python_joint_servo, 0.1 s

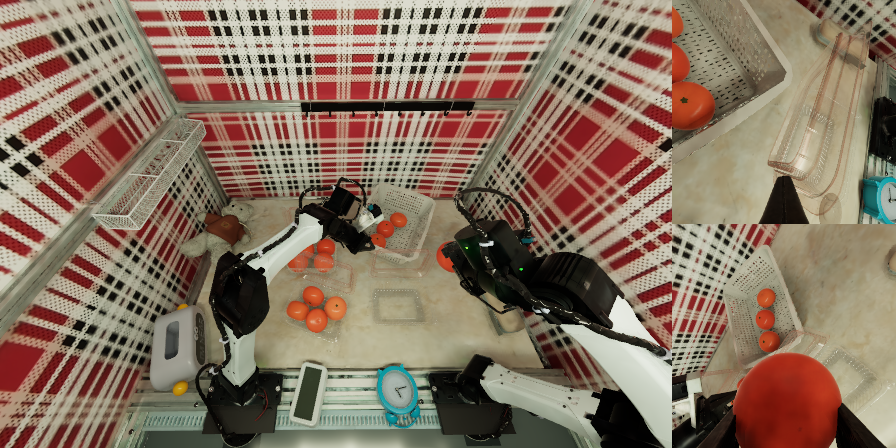R joints 39 62 86 -79 31 90, 224 -226 335, 69 -8 -72, -64 -54 -55, 63. L joints -35 114 101 -45 37 13, 346 -55 199, 0 -73 -68, -86 -35 38, 0. Camera -51 54 796, 64 0 -77, -1 -100 0
right.servo_j([0.688, 1.084, 1.495, -1.384, 0.533, 1.563])
right.gripper.move(0.063)
left.servo_j([-0.608, 1.987, 1.766, -0.786, 0.639, 0.227])
left.gripper.move(0.000)

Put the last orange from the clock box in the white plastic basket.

right.servo_j([0.503, 1.228, 1.645, -1.316, 0.352, 1.241])
right.gripper.move(0.056)
